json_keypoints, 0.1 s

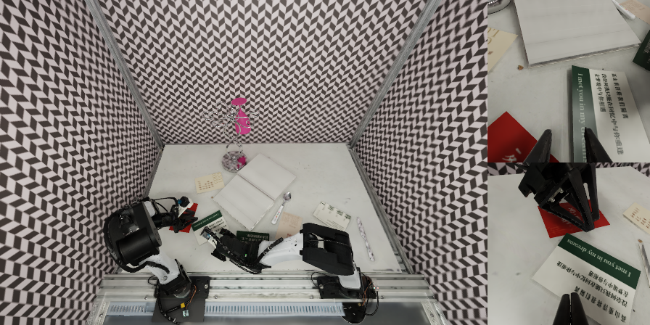R 165 204 66, 52 70 -49, 85 -50 19, 0. L 259 296 52, 36 -76 -55, -87 -49 11, 32. Camera -108 61 881, 63 1 -78, 0 -100 -1
{"right": {"points": [102.1, 120.0, 124.5, 156.1, 209.3, 64.3, 173.1, 199.3, 68.0]}, "left": {"points": [216.5, 386.6, 117.4, 236.9, 282.9, 54.9, 281.6, 308.2, 49.0]}}

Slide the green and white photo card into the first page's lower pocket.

{"right": {"points": [99.9, 131.3, 122.2, 153.8, 223.4, 66.5, 170.5, 212.0, 67.5]}, "left": {"points": [216.6, 386.7, 117.5, 237.2, 283.1, 55.0, 281.6, 308.2, 49.1]}}
